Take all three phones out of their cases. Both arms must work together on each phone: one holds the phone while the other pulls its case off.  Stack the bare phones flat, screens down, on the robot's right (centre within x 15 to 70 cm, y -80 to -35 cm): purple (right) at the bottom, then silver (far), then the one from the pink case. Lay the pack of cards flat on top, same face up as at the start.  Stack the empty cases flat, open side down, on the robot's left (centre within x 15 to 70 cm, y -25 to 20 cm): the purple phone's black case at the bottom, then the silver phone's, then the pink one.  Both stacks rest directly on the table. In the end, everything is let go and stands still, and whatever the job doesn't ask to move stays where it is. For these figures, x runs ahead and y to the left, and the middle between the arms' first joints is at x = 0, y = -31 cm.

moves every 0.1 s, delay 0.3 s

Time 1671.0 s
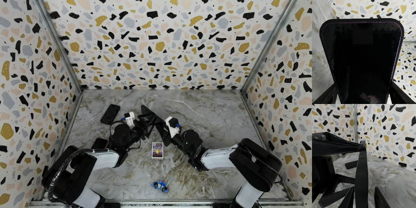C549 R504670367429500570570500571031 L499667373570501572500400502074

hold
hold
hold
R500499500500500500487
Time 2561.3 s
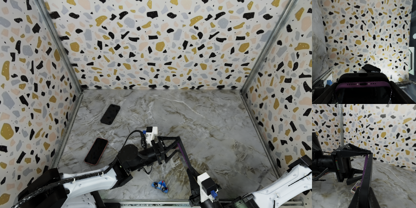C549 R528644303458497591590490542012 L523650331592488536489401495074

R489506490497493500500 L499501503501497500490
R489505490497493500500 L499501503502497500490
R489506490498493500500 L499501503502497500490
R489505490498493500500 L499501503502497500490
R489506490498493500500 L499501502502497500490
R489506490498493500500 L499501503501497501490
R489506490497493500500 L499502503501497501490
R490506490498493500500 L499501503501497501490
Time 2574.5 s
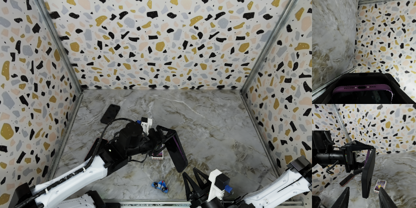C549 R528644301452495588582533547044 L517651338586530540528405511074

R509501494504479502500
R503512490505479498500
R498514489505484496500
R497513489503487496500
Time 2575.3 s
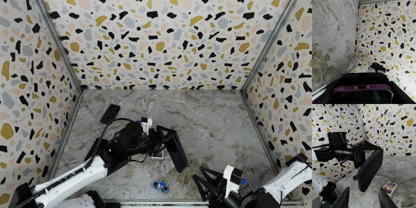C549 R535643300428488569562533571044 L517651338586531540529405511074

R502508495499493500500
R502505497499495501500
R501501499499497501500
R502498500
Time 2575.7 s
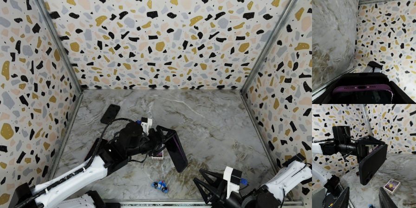C549 R536647299423490562557532576044 L517651338586531540529405511074

R502497501498500502500
R503495502497501503500
R503495503497501503500
R503494503498501503500
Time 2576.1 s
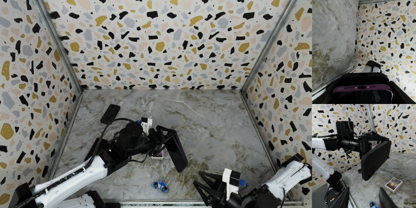C549 R536649298420490559554530579044 L517651338586531540529405511074

R503495502498501503500
R502495501
R502496501
R502496502
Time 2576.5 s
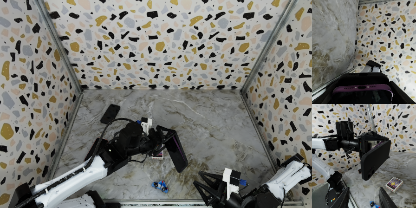C549 R536648298420490559554531578044 L517651338586531540529405511074

R502496502
R501497501
R501497501
R501498501
hold
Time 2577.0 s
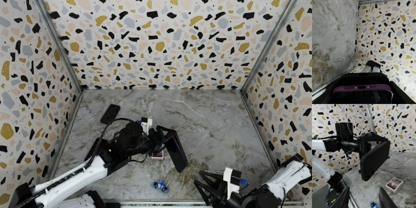C549 R536648298420490559554532578044 L517651338586531540529405511074

hold
R493495499496497506540 L497498498500503500490
R486492499491494511540 L495496496499506499490
R479489497488491516529 L493495494499509499490
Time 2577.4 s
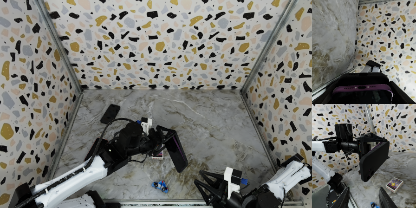C549 R536648298420490560554533577044 L517651338586531540529405511074

R474489494486487518510 L493493492500511499490
R473487492485484520505 L493493489500513499490
R474485492484482522500 L493492487501515499490
R475485493484481522500 L493492486501515499490
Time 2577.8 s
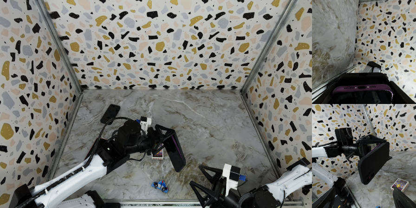C549 R534646300421487560550543575089 L515651338588531537529405512074

R475486494484480521500 L493493485500515499490
R477487495484479521500 L493494484500515499490
R478488495484478520500 L492496484499515499490
R480489496485477520500 L492497484499515500490
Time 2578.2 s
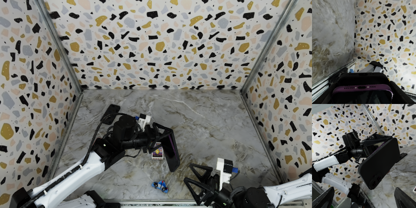C549 R527643301418480554532562572092 L513648337591530528528405509074

R482490497485476519500 L493498484499516500490
R484492498485475518500 L493498485498516500490
R486494498485474517500 L493501485497516500490
R490496499485473515500 L495505487497513501490
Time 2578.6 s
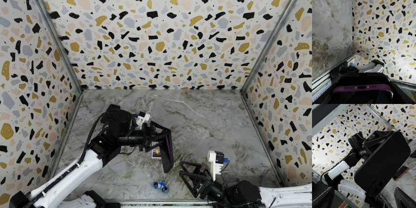C549 R521640304416473547510576564092 L511645335594528518528404505074

R493498499485472513500 L497507487497510501490
R497501499485471511500 L499508489497507501490
R499502498486470510500 L499507491496505501490
R503508498485470507500 L499507493496504501490
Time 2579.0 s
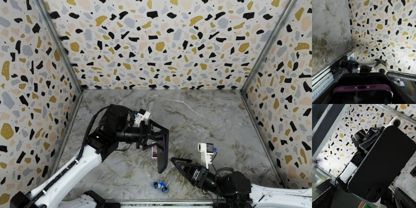C549 R516639310413467537489586551092 L509643334596527509527404501074

R506511498485470504500 L499507494496503501490
R511512496486471502500 L499506495497503501490
R512513493487473500500 L499505497
R512513490490477499500 L499504498
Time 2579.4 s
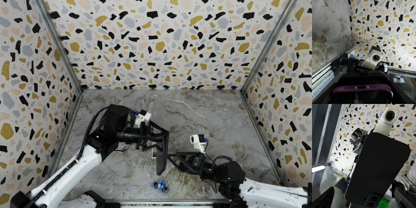C549 R515641316409465524474591531092 L509644332596527505527404501074

R511512488492481498500 L500503499
R510512489494485497500
R509512491494488496500
R508514494495490496500
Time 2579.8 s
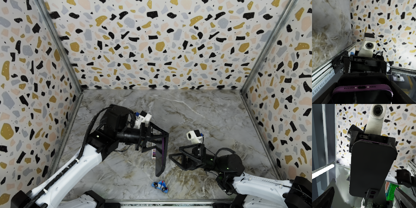C549 R518644319406467511468594512092 L509645331596528503528404502074

R507516496494491496500
R507517498494493495500
R507515497495493496500
R506511496497495497500
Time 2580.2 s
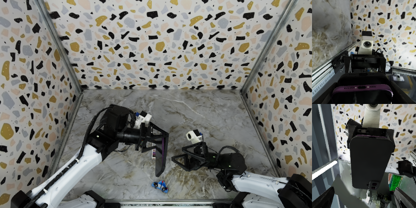C549 R520646318405469502469595504092 L509645331596528503528404502074

R504510496497496497500
R503508496499498498500
R503507497
R503507498
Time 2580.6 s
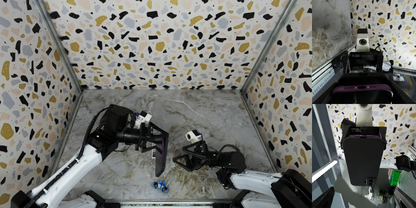C549 R521648319404472499472596498092 L509645331596528503528404502074

R503507499
R503506499
R502504499
R501502500
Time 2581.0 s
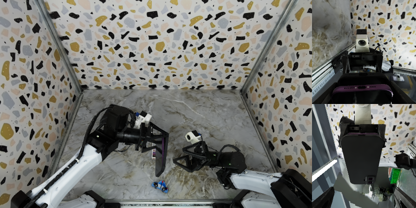C549 R522649318404472497472596497092 L509645331596528503528404502074

hold
hold
hold
hold
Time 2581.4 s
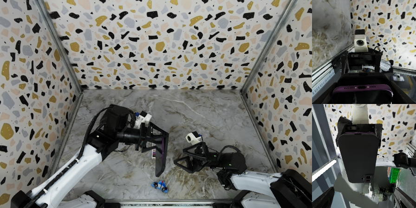C549 R522650318404473497473596497092 L509645331596528503528404502074

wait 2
R493497499
R488496499
R484495500
R487495504
R487494508498503500500
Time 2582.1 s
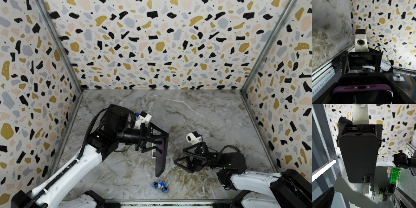C549 R522650318404473497473596497092 L509645331596528503528404503074

R487495509498503500500
R485495508498503499500
R485495508498503499500
R485495508498503499500
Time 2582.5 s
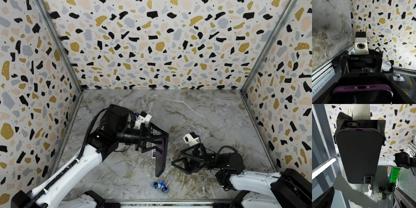C549 R519649316404472495472596498092 L509645331596528503528404503074

R487496508498503499500
R490497508499503499500
R492498508
R493497507
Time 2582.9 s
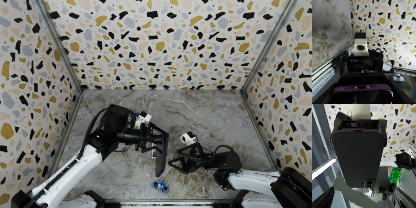C549 R516648316404472496472596498092 L509645331596528503528404502074

R493497506
R494496505
R495498504
R497500503
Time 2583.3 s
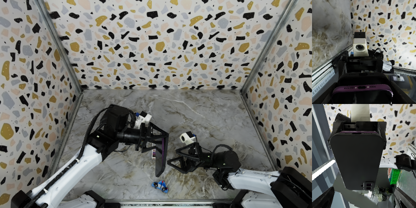C549 R515648317404473497473596498092 L509645331596528503528404502074

hold
hold
hold
hold
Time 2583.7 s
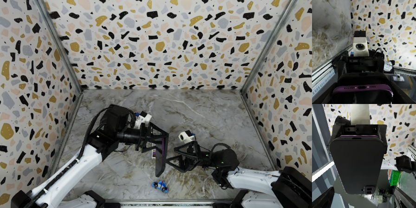C549 R514648318404473498473596497092 L509645331596528503528404502074

R500498499
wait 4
R497495498498505500500
R494491497497510500500
R492489498496513499500
R492491505496515498500
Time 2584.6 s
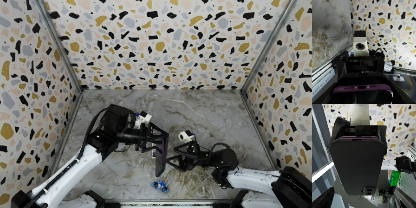C549 R514648318404474499474596497092 L509645331596528503528404502074

R490500513495513497500
R490505514496510496500
R492506512497506497500
R492504509499504498500
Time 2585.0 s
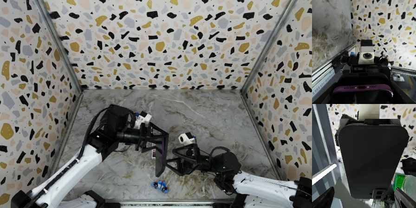C549 R511642314404472506471596498092 L509645331596528503528404502074

R492501506
R493499503
R496498502
R498499502
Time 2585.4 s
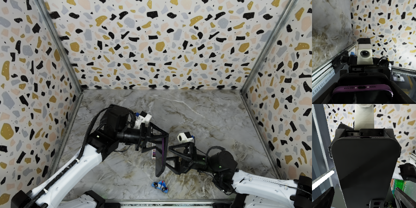C549 R509644317404475513474597497092 L509645331596528503528404502074

R499501502
hold
hold
hold
